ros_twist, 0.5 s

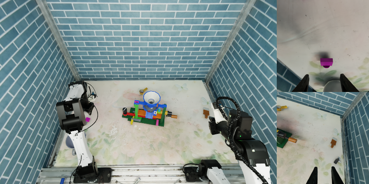R 206 -319 296, 80 -8 -59, 11 -95 28, 23. L 373 411 74, -15 8 -99, -34 -94 -2, 54. Camera -126 62 903, 64 -1 -77, -1 -100 1

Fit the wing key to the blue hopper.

right_twist: {linear: {x: -0.038, y: -0.030, z: -0.016}, angular: {x: 0.28, y: -0.12, z: -0.37}}
right_gripper: {position: 0.024}
left_twist: {linear: {x: 0.000, y: 0.000, z: 0.000}, angular: {x: 0.00, y: 0.00, z: 0.00}}
left_gripper: {position: 0.054}
